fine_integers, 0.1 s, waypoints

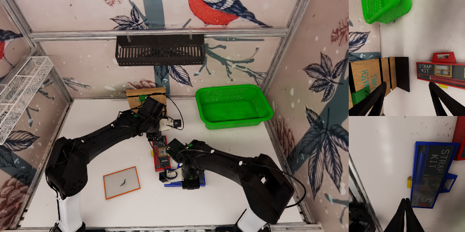R 186 -114 68, -4 0 -100, 100 2 -4, 0. L 421 3 148, 52 -27 -81, -85 -4 -53, 82. Camera -116 -58 876, 63 0 -77, -2 -100 -1
18645,-11401,6788,-21740,-22242,463,0,42137,349,14771,-19540,20272,-8709,8193

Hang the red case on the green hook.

18562,-11477,6759,-21681,-22297,592,0,38470,-2247,10552,-22866,21243,-5198,8402
